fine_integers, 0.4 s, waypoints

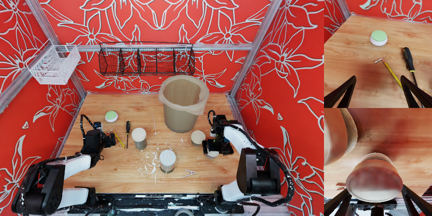R 229 -312 71, -5 0 -100, -3 -100 0, 97. L 337 303 71, 82 8 -57, 12 -99 4, 97. Camera -122 -34 865, 65 0 -76, 0 -100 -1
22928,-31154,7130,31401,-481,-833,9679,33686,30312,7142,-27592,-1925,-14385,9720

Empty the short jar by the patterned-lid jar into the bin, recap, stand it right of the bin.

24883,-30993,7432,31417,-441,-138,9679,33688,30312,7145,-27591,-1925,-14386,9720
